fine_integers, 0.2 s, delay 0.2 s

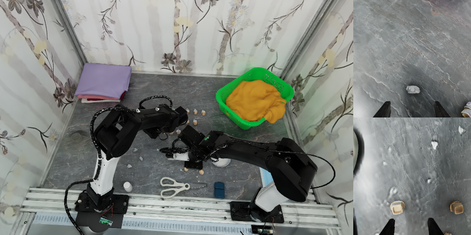R 179 -29 49, 10 25 -96, 99 1 11, 38. L 344 165 48, 37 59 -72, 86 -51 3, 43. Camera -155 18 877, 56 1 -83, 5 -100 2
17938,-2896,4907,-21062,-21567,-3789,3753,34421,16521,4844,-22766,-13195,-9351,4283

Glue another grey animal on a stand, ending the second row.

16338,-2894,4753,-18821,-22572,-2525,3840,34680,16734,4536,-22476,-12814,-9640,4358
